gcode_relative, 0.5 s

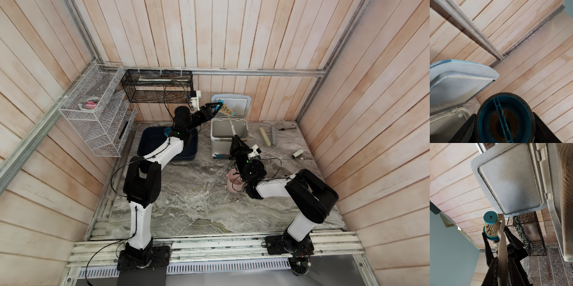R 401 -104 261, 95 15 27, 18 43 -89, 9. L 524 -33 344, 49 -85 18, -60 -18 78, 56. Camera -92 52 865, 61 -8 -79, -9 -100 3

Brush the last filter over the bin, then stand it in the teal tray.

T1 G91 G1 X-4.4 Y5.1 Z0.5 A0.8 B-0.1 C0.0 S0.0
T2 G91 G1 X-16.2 Y-35.6 Z-7.6 A0.8 B1.7 C-0.6 S15.4
